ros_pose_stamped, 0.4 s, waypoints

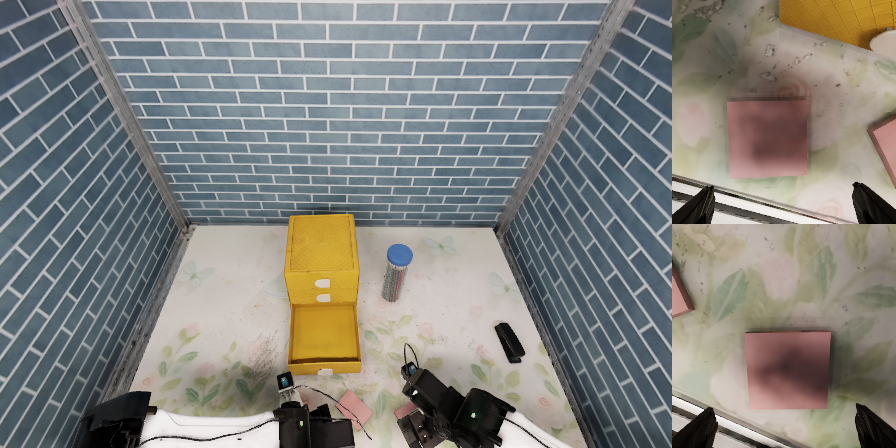R 115 -190 67, 22 12 -97, 47 -88 0, 93. L 94 82 68, 35 7 -94, 32 -95 5, 93. Camera -65 0 888, 68 1 -73, 2 -100 0
right_pose: {position: {x: 0.1146, y: -0.1898, z: 0.0665}, orientation: {x: -0.963, y: -0.240, z: -0.122, w: 0.031}}
right_gripper: {position: 0.0928}
left_pose: {position: {x: 0.0936, y: 0.0822, z: 0.0680}, orientation: {x: -0.970, y: -0.166, z: -0.179, w: 0.004}}
left_gripper: {position: 0.0929}

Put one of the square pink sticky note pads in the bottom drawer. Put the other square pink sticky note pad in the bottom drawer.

right_gripper: {position: 0.0932}
left_pose: {position: {x: 0.0949, y: 0.0923, z: 0.0649}, orientation: {x: -0.968, y: -0.163, z: -0.191, w: 0.029}}
left_gripper: {position: 0.0932}
